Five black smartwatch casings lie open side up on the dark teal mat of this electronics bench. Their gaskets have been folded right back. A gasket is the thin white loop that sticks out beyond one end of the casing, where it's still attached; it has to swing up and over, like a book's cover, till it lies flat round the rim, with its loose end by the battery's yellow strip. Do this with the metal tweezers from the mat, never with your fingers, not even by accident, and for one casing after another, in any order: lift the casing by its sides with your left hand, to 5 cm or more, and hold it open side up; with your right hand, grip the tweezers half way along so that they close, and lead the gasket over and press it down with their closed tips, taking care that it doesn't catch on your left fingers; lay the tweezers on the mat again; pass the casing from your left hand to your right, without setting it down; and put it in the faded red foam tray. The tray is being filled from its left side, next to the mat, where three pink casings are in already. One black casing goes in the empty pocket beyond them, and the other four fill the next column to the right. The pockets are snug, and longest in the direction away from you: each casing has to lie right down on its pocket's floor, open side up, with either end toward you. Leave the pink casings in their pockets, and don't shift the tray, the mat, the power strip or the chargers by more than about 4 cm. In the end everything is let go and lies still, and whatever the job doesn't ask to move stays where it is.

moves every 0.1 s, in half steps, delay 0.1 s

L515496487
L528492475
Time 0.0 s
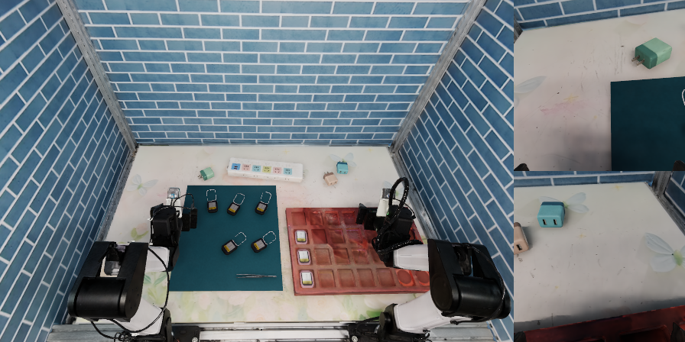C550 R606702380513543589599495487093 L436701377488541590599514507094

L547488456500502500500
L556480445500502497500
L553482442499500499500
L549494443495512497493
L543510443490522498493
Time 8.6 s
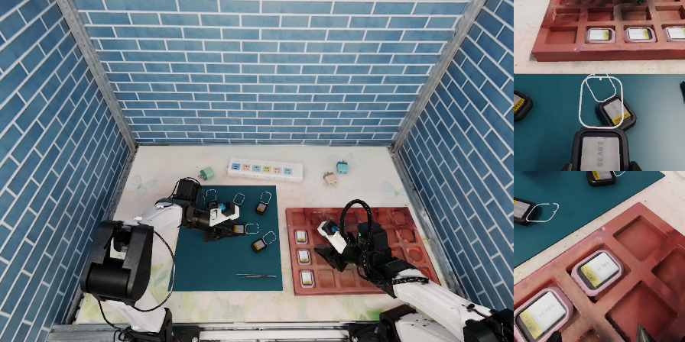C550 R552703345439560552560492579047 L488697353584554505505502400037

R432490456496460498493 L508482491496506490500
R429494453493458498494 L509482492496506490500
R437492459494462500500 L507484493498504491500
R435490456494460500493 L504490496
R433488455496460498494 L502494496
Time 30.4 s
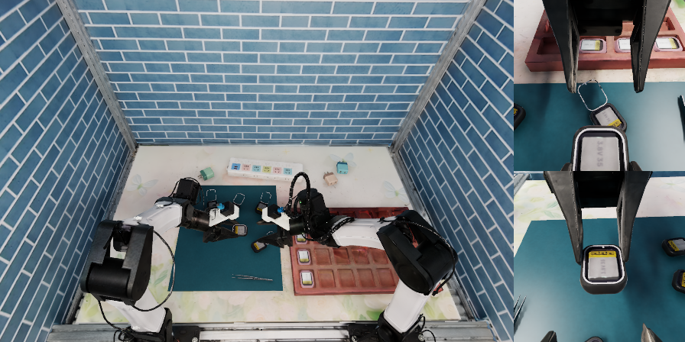C550 R504695352408538501501499600055 L489695352586550502502500400037

R477486504
R483486502
R484486503
R486486505
R486486505
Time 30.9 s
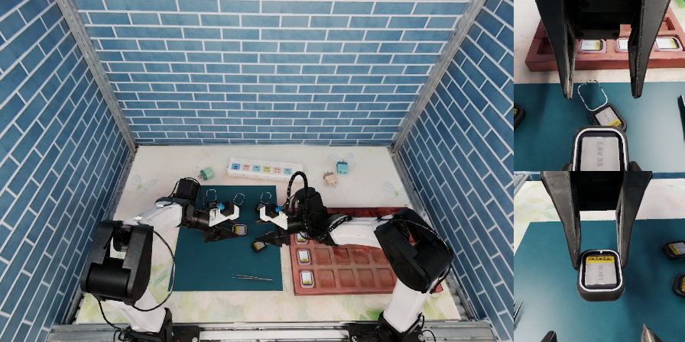C550 R502695352407538500500499600055 L489695352586550502502500400037

R490488504
R494496502
hold
hold
hold
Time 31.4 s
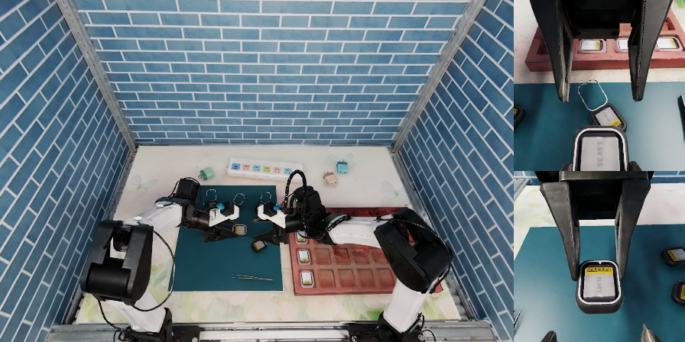C550 R501694352407537501500499600055 L489695352586550502502500400037

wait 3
R494500500
R489500499
R476502500
R465504499
R462504502
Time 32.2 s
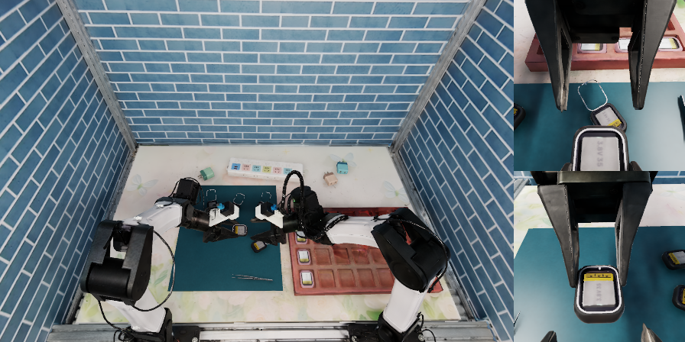C550 R498694352407537500500498600055 L489695352586550502502500400037

R464504502
R473502505
R478500506
R486498505
R493498504
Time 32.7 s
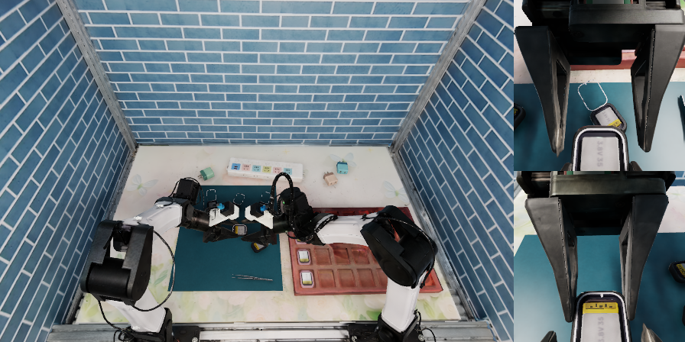C550 R492695352407537500499498600055 L489695352586550502502500400037

R497500503
hold
R500500503499500501494
R500500500499500501494
R500500500499500501487
